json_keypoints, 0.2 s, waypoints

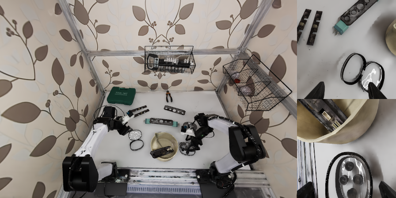R 175 -176 67, -27 56 -78, 88 -17 -44, 93. L 267 219 150, 36 -48 -80, -79 -61 1, 62. Camera -145 48 887, 66 4 -75, 1 -100 -4
{"right": {"points": [208.3, -243.7, 160.3, 125.6, -166.5, 91.1, 225.3, -186.2, 42.0]}, "left": {"points": [223.5, 277.4, 245.3, 234.3, 194.4, 149.9, 299.7, 244.3, 149.3]}}

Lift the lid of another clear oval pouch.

{"right": {"points": [197.0, -240.2, 191.4, 132.5, -168.1, 100.7, 240.1, -192.4, 75.4]}, "left": {"points": [223.5, 277.5, 245.1, 233.9, 194.2, 149.9, 300.1, 244.6, 149.3]}}
